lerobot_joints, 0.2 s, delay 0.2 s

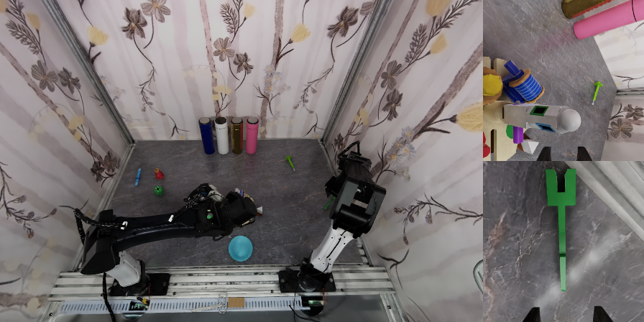R joints -29 109 83 -64 1 19, 308 -477 75, -1 -1 -100, -74 -67 1, 37. L joints -71 95 76 -35 -46 -111, 245 -47 207, 82 -18 -54, 40 -50 77, 19. Camera -141 -59 877, 64 -1 -77, -2 -100 0
{"right_j1.pos": -29.4, "right_j2.pos": 109.2, "right_j3.pos": 83.3, "right_j4.pos": -64.3, "right_j5.pos": 0.8, "right_j6.pos": 18.8, "right_grip.pos": 37, "left_j1.pos": -70.9, "left_j2.pos": 94.6, "left_j3.pos": 76.2, "left_j4.pos": -34.8, "left_j5.pos": -46.0, "left_j6.pos": -110.5, "left_grip.pos": 19}

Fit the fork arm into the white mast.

{"right_j1.pos": -29.9, "right_j2.pos": 110.0, "right_j3.pos": 83.2, "right_j4.pos": -63.1, "right_j5.pos": 0.1, "right_j6.pos": 18.4, "right_grip.pos": 36, "left_j1.pos": -70.9, "left_j2.pos": 94.6, "left_j3.pos": 76.2, "left_j4.pos": -34.8, "left_j5.pos": -46.0, "left_j6.pos": -110.5, "left_grip.pos": 18}
